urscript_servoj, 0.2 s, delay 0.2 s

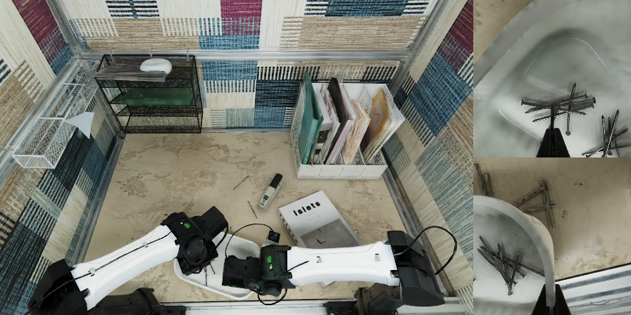R joints 83 95 70 -61 17 103, 90 -4 99, 28 4 -96, -34 -93 -13, 5. L joints -48 69 48 -64 0 -74, 130 157 89, 3 -5 -100, 42 -90 6, 2. Camera -112 62 886, 62 -2 -78, -2 -100 0
servoj([1.4429, 1.6590, 1.2282, -1.0606, 0.2936, 1.7932]) # right
rq_move(242) # right
servoj([-0.8464, 1.2124, 0.8372, -1.1182, -0.0062, -1.2845]) # left
rq_move(249) # left

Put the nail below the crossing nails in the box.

rq_move(255) # right
servoj([-0.7738, 1.2281, 0.9046, -1.0956, 0.0082, -1.2265]) # left
rq_move(206) # left
